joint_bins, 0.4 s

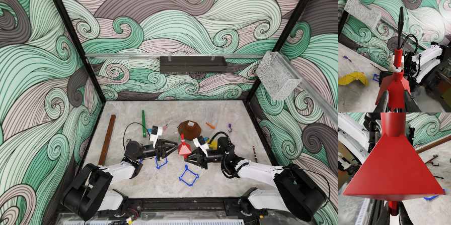R joints 33 76 22 40 -59 13, 178 -17 174, -4 99 -12, 91 -1 -41, 12. L joints -27 77 19 72 54 -44, 210 40 242, 13 -98 15, -85 -4 52, 24. Camera -135 75 876, 65 -1 -76, -1 -100 1

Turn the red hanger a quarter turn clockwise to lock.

88 94 125 62 115 83 0 127 128 127 130 127 128 69
